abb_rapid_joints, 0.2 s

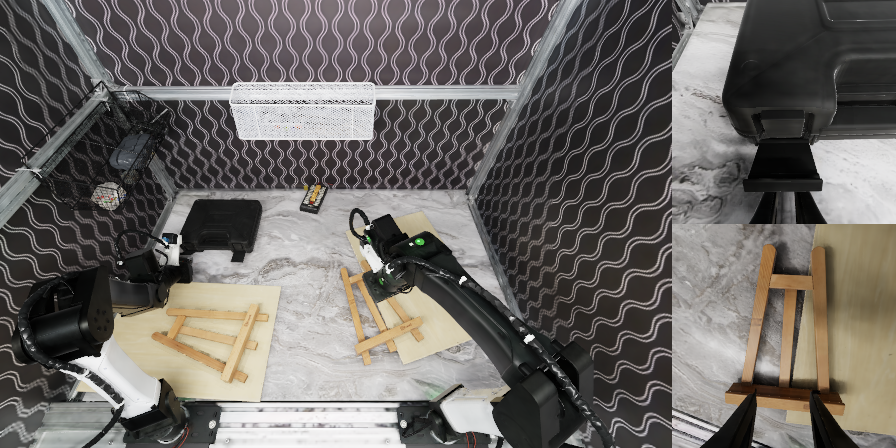R joints 29 81 72 -66 1 3, 260 -167 160, 23 11 -97, 43 -90 0, 40. L joints 20 106 38 31 18 12, 419 402 26, 82 -2 -57, -3 -100 0, 14. Camera -56 -62 800, 63 0 -78, 0 -100 0
T_ROB_R: MoveAbsJ [28.5,81.3,71.8,-66.2,1.0,2.8], vmax, fine, tool0;
T_ROB_R: g_MoveTo 39.6;
T_ROB_L: MoveAbsJ [19.8,105.8,37.9,31.0,17.8,12.3], vmax, fine, tool0;
T_ROB_L: g_MoveTo 14.4;

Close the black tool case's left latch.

T_ROB_R: g_MoveTo 39.9;
T_ROB_L: MoveAbsJ [19.2,104.7,39.8,28.1,16.5,11.8], vmax, fine, tool0;
